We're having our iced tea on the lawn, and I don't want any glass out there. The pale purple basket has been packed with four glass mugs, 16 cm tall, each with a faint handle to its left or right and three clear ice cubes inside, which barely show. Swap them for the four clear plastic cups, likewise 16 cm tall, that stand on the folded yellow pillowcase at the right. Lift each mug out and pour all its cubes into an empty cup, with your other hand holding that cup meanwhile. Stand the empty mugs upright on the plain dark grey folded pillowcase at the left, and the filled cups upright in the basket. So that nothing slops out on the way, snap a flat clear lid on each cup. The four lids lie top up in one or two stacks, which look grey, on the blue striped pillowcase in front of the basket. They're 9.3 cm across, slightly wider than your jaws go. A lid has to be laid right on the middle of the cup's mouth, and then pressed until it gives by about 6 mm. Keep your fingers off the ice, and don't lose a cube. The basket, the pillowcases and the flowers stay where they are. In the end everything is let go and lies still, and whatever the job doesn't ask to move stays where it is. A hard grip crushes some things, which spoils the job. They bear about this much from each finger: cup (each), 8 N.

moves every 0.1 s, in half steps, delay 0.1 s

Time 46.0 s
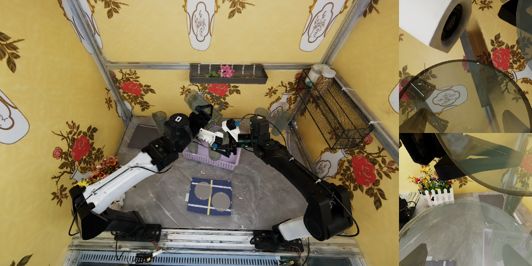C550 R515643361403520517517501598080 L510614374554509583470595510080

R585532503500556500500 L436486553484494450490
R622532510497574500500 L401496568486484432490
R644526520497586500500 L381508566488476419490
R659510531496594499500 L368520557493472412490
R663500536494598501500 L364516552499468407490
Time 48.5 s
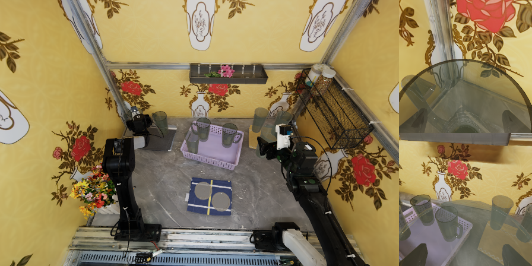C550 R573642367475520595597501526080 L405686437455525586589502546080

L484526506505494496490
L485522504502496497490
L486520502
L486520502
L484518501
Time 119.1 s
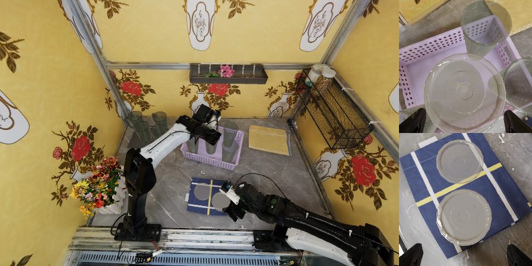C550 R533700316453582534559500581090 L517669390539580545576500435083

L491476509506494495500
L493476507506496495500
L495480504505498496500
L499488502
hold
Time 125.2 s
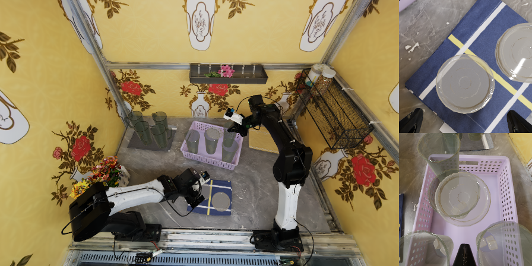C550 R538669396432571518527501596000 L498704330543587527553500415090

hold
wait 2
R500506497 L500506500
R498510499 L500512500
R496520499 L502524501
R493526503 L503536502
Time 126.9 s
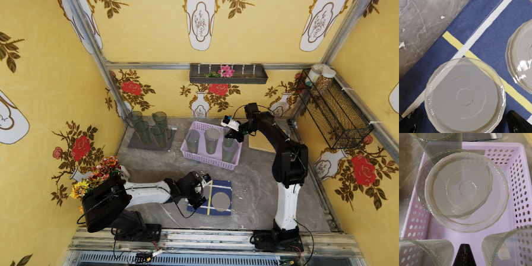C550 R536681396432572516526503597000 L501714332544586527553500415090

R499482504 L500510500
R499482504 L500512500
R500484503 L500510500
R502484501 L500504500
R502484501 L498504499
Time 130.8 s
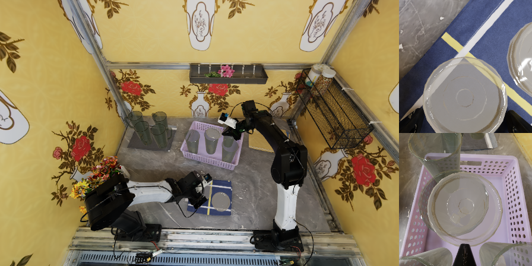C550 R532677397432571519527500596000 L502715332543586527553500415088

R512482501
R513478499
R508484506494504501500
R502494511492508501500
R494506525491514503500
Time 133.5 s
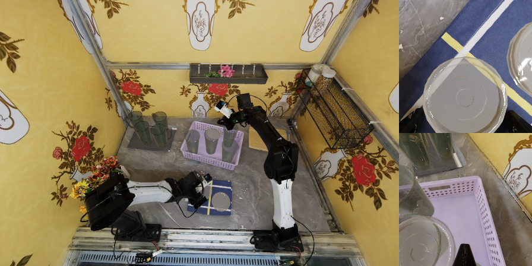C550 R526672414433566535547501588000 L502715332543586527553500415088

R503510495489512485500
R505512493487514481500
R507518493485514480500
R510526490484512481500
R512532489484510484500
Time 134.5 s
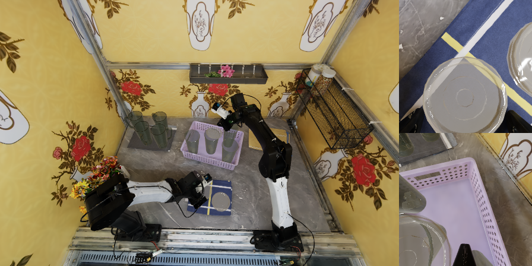C550 R527677414447577536556499583000 L502715332543586527553500415088

R504514491492500497500
R504514491492500497500
R504510491
R503500492
R502496494
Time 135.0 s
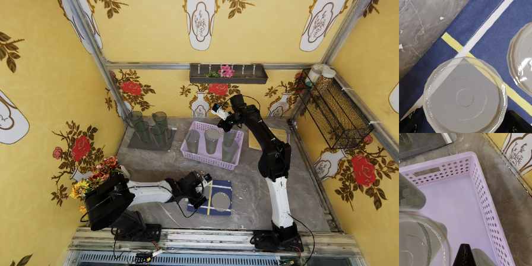C550 R527679414448579534556501583000 L502715332543586527553500415088

R501496496
R501496498
hold
hold
R499496502
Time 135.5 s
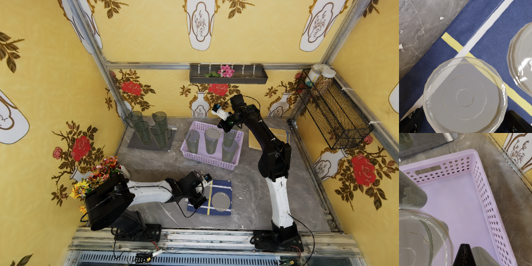C550 R527679413448579533556502583000 L502715332543586527553500415088

R499496502
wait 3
R498500499
hold
R495500497
R492500494
R490500490
R490498490
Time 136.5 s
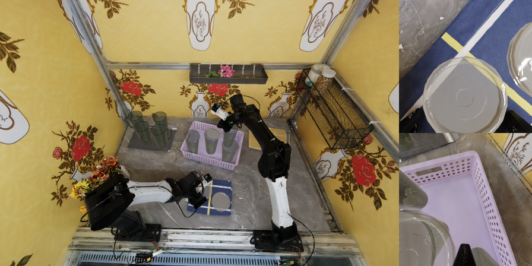C550 R526679413448579533555502583000 L502715332543586527553500415088

R491494489
R490484490
R490482490
R491478489
R494474488
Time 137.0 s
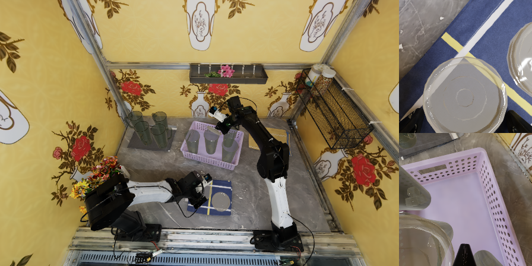C550 R523682411449580531554503584000 L502715332543586527553500415088

R494472488505504503500
R496468492506504502500
R496466495508502503500
R498466499508502503500
R500466500507502505500
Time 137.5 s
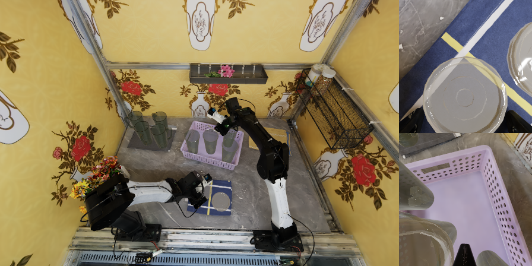C550 R522683409449581531555503584000 L502715332543586527553500415088

R501466498507502505500
R501466498507502505500
R501470498507502505500
R500478500
R499494502
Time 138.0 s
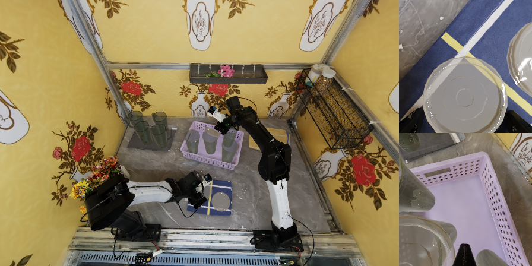C550 R522678409448579534556501583000 L502715332543586527553500415088

R499506502
R500510500
R500510500
R500510500
R500510500
R500510500
R500510500
R500510500
R500510500
R500510500
R500510500
R500508500
R500510500
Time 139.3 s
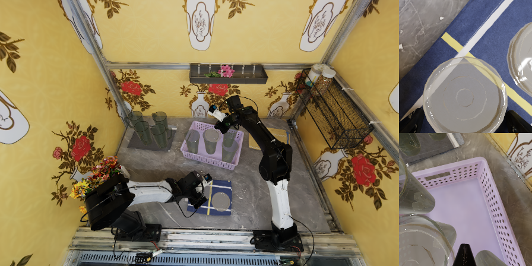C550 R522677409448578534556501583000 L502715332543586527553500415088

R500508500
R500508500
hold
hold
hold
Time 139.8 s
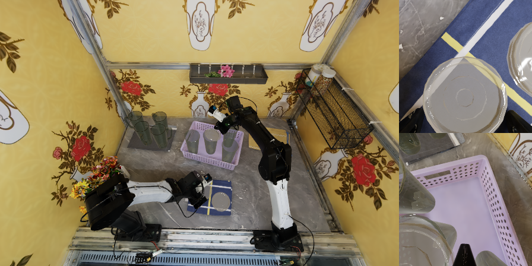C550 R522678409448578534556501583000 L502715332543586527553500415088

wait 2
R503498500
R503498502
R505498503
R507498505
R509498509
R509490511
R512482514
R512472511505496503500
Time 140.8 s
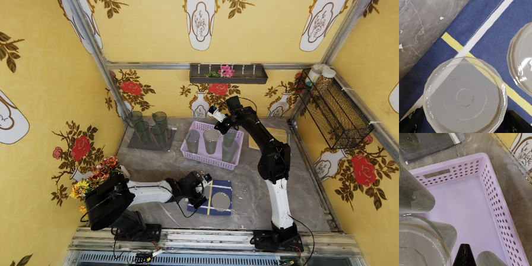C550 R523679410448579533556503583000 L502715332543586527553500415088

R511468508508494506500
R512464496509490509500
R514462490509486509500
R519458477510480510500
R524448466514474512500
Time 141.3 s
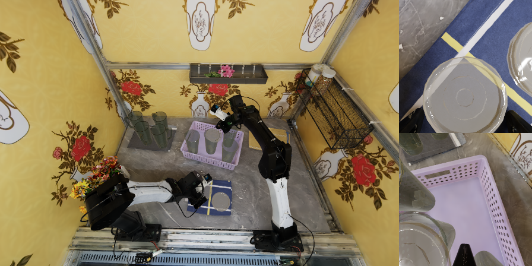C550 R525678410443577530552505585000 L502715332543586527553500415088

R530446450515470513500
R531436446520466514500
R529436445520464514500
R526442445520462514500
R521454446516466511500
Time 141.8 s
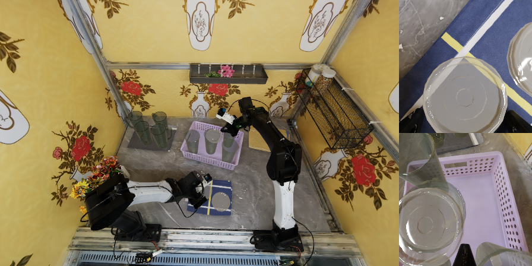C550 R532676402434572521536506593000 L502715332543586527553500415088

R517462448513472509500
R510464461511478508500
R505462472511484505500
R502462480509490504500
R503464482508494503500
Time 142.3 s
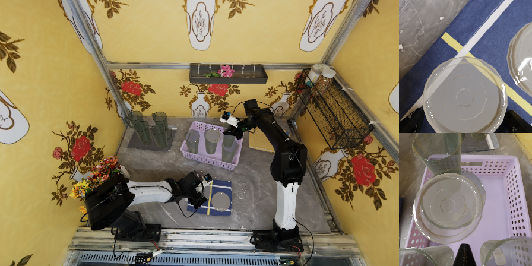C550 R534676397429569515525505597000 L502715332543586527553500415088

R503464485508496503500
R503464485508498503500
R505464486508498503500
R504464491508498503500
R502474497
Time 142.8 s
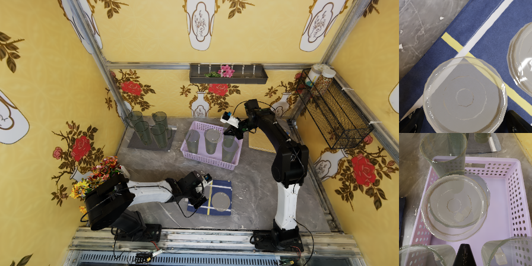C550 R534672396428568516524502597000 L502715332543586527553500415088

R501492498
hold
hold
hold
hold
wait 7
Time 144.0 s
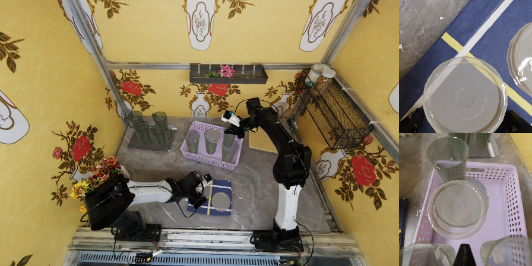C550 R534671395428567516523501597000 L502715332543586527553500415088

R499504502
R499504502
R500504500
R500504500
R500506500
R500506500
R497504498498506499540
R496504495497510498540
R489502488496522495540
R487490484497534493540
R476472478503544492540
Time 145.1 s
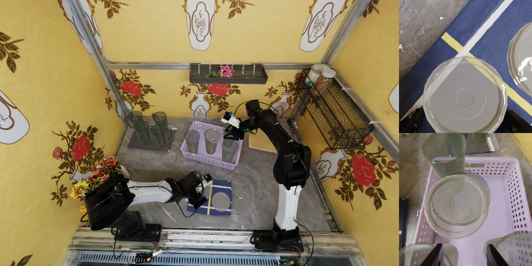C550 R534675393430570517531507595066 L502715332543586527553500415088

R469456481506552492524
R473462493507558493508
R481474503506560492500
R491490516505556493500
R497496522505550493500
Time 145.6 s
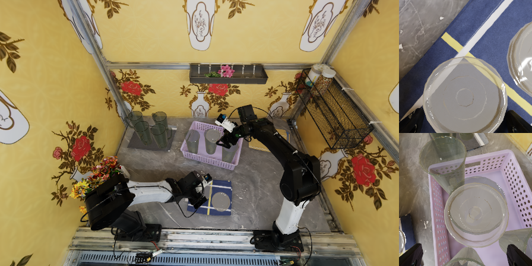C550 R527672387442574534557506582090 L502715332543586527553500415088

R503496524506540495500
R505490521508532496500
R506484516508522499500
R504482512510514500500
R503480509510510500500
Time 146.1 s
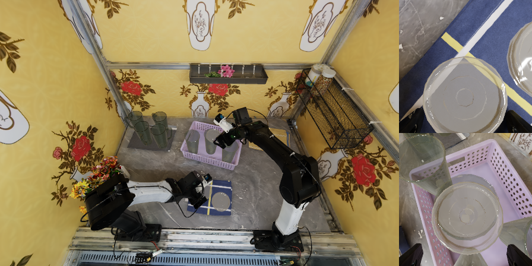C550 R527674389449576540567506574090 L502715332543586527553500415088

R501480506510506500500
R501482506510506500500
R499482504510504500500
R499482504510504500500
R500484503507502500500
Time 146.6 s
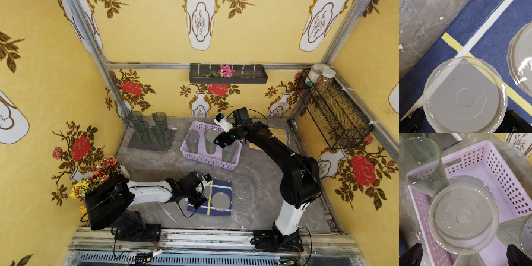C550 R527673390450575543569504573090 L502715332543586527553500415088

R500490503
hold
R500504500
R500504500
R500504500
R500504500
R500504500
hold
R500504500
hold
R498504499
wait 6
R498506499
R498508499
R496516499
R496522499
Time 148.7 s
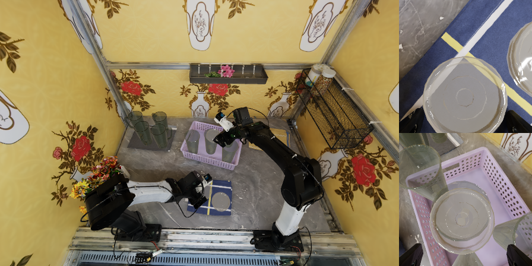C550 R527671390450574545569502572090 L502715332543586527553500415088

R492530501
R489530505
R487528508
R486528512
R488522514
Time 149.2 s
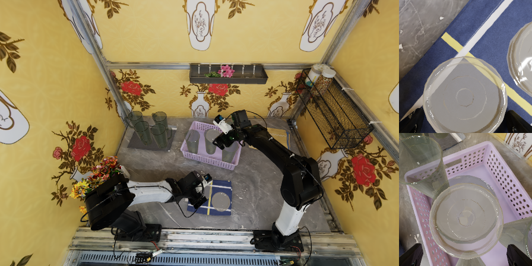C550 R525676390450575544568503573090 L502715332543586527553500415088

R490520515
R494516513
R496512512
R498510510
R499510509
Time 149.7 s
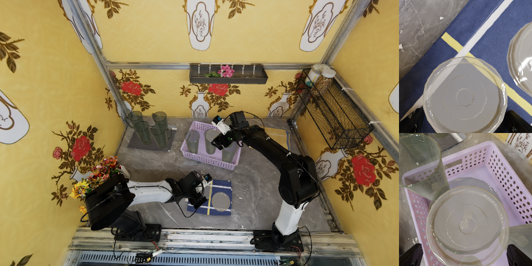C550 R524678391450574544568503573090 L502715332543586527553500415088

R499508509
R500508507
R500508507
R498506506
R499506504
hold
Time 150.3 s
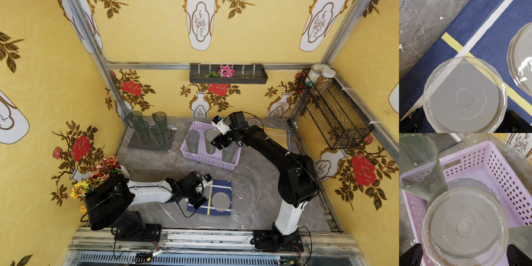C550 R524679392450574545569503573090 L502715332543586527553500415088

hold
hold
hold
hold
R501500498500500500486
R501500498500500500487
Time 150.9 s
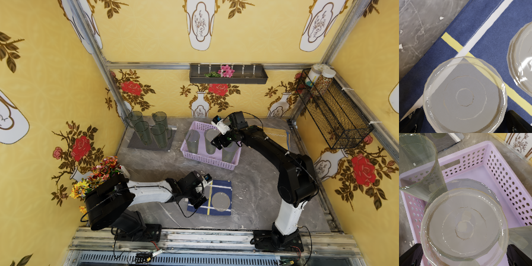C550 R524679392450574545569502572086 L502715332543586527553500415088

R501500498500500500491
R501500498500500500491
R501500498500500500491
hold
hold
hold
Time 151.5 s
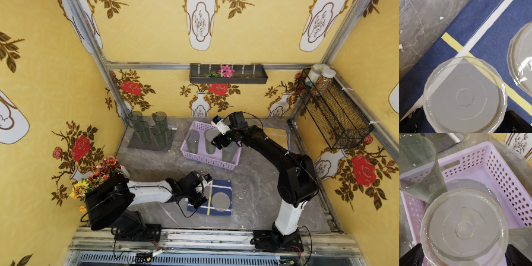C550 R524679392450574545569502572086 L502715332543586527553500415088

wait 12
R501496498
R501492498
R501484498
R501474498
R498462499498500496490
R496450502
R489442512497500493490
R483446517497500491490
R481464521492500487490
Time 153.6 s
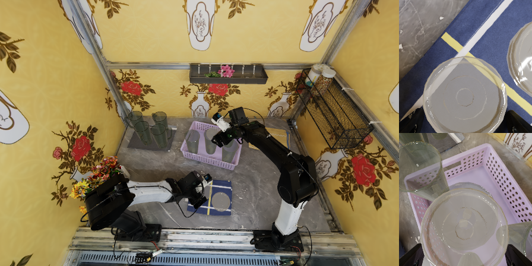C550 R523670392452576544569502572086 L502715332543586527553500415087

R482490515487500484490
R491510509486500485490
R495518504489500488490
R498516503494500491490
R497510508
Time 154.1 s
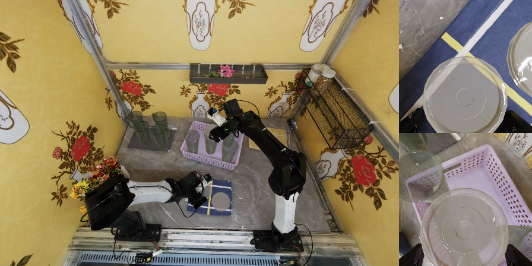C550 R522670393459583538570502572086 L502715332543586527553500415087

R494502513
R491498516
R491498516
R490498515
R490498515
R490498515
R491496513
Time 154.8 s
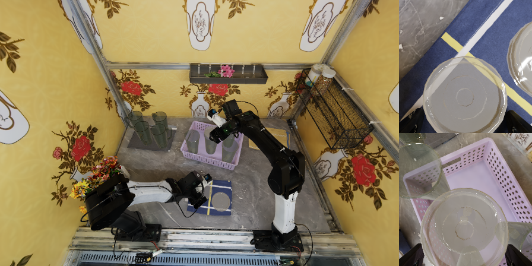C550 R522671393460584537570502572086 L502715332543586527553501415087

R495492511
R497492508
R498492506
R498496506
R499496504
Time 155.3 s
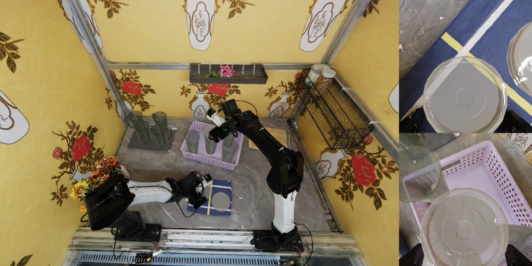C550 R521670394459583538570501572086 L502715332543586527553501415087

R498498503
hold
hold
hold
hold
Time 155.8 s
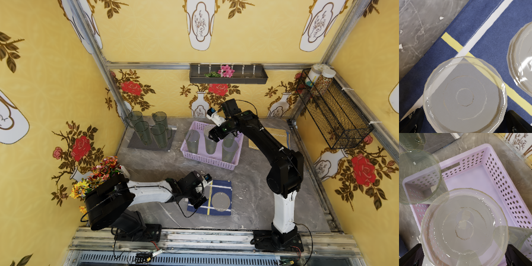C550 R521670395459582539569500572086 L502715332543586527553501415087

R501506498
R501512498
R501522498
R501532496
R502536494
R502530494
R501520496
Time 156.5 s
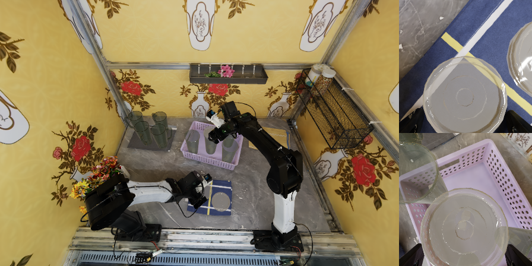C550 R521675395459583538569501572086 L502715332543586527553501415087

R501514496
R501504496
R502500494
R503500492
R503500492
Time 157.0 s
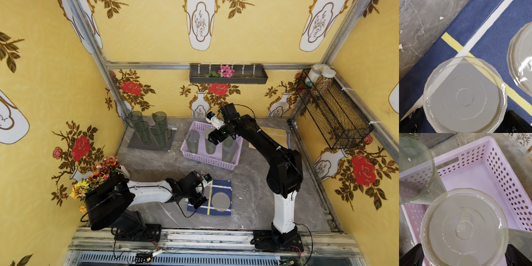C550 R520676395459582539569500572086 L502715332543586527553501415087

R504500491
R503496492
R504498491
R504496491
R503496492
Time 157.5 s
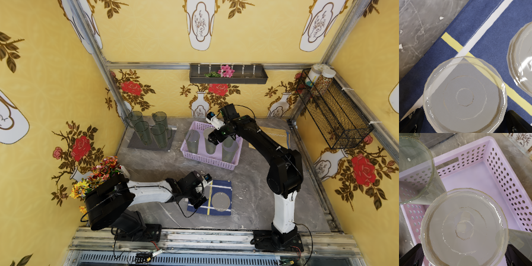C550 R521677395459582539569500572086 L502715332543586527553501415087

R502498494
R502498494
R502496494
R502498497
hold
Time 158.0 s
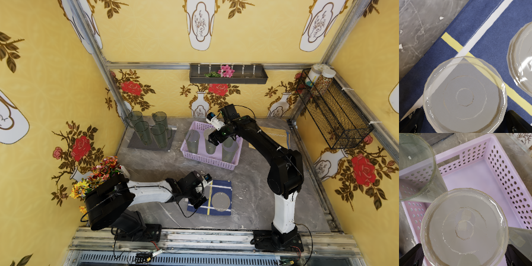C550 R521677394459583538569501572086 L502715332543586527553501415087

hold
hold
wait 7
R499498502502500501514
R499498502502500501505
hold
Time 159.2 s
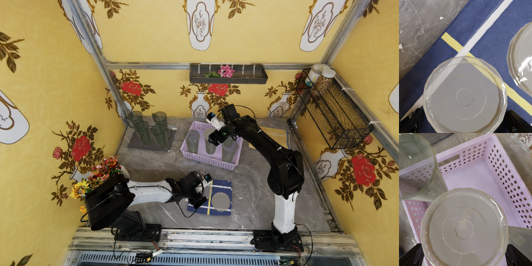C550 R521677394459583538569501572090 L502715332543586527553501415087

R498498503
R498498503
R498498503
R498488503
R498480503
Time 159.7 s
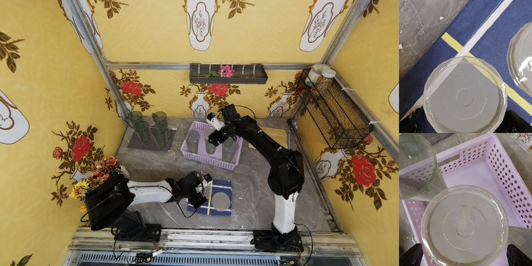C550 R521677394459583538569501572090 L502715332543586527553501415087

R499466502
R499454502
R490462510500500500460
R482480515496500499460
R476506520494500498475
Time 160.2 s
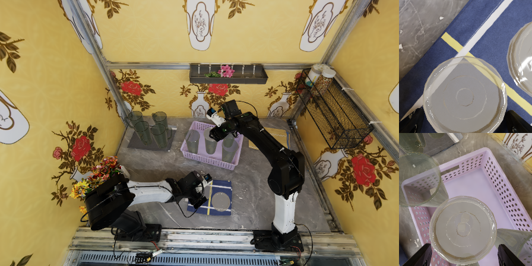C550 R520666396457579543569498572051 L502715332543586527553501415087

R473538521488500496495
R483560510483502493500
R492558504485502494500
R497550500489502495500
R499544502491502496500
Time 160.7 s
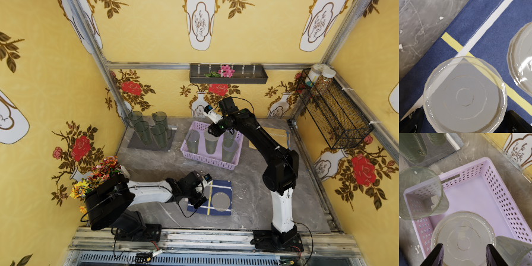C550 R517668398457580541568499573046 L502715332543586527553501415087

R499550502491502496500
R498548503492502497500
R501562498489502495500
R505570493484504491500
R514588480476504486500
